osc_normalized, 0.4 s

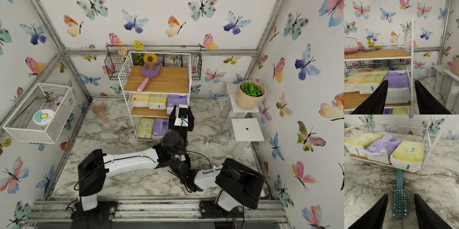R 265 -100 50, 86 17 -48, 20 -98 1, 52. L 330 -111 371, 98 -10 18, -9 -99 -4, 51. Camera -115 -61 889, 62 -1 -78, -1 -100 1

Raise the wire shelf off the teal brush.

[-0.001, -0.001, -0.002, -0.006, 0.004, 0.000, -0.16, 0.029, -0.080, -0.039, -0.017, -0.065, 0.026, -0.16]
